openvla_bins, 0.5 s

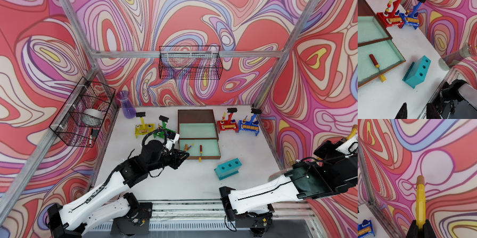R 534 74 471, 73 -49 48, 69 52 -51, 8. L 28 160 665, 82 -7 57, 58 7 -81, 19. Camera 885, -1 -64 -77

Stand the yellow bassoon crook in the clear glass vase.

129 155 161 127 124 129 0 128 128 128 128 128 128 54
